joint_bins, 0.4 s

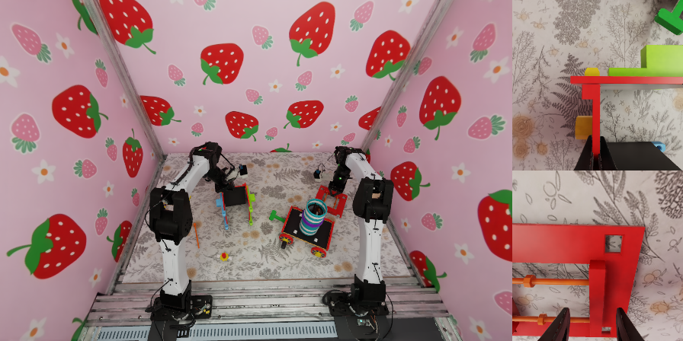R joints -4 141 125 -76 1 -66, 467 -342 35, -2 -1 -100, 87 -49 -2, 41. L joints -12 119 106 -66 27 67, 417 146 131, 8 -48 -87, -99 -17 0, 5. Camera -132 66 863, 67 -2 -74, -2 -100 1

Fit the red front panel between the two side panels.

128 129 120 136 128 128 107 128 128 128 128 128 128 0
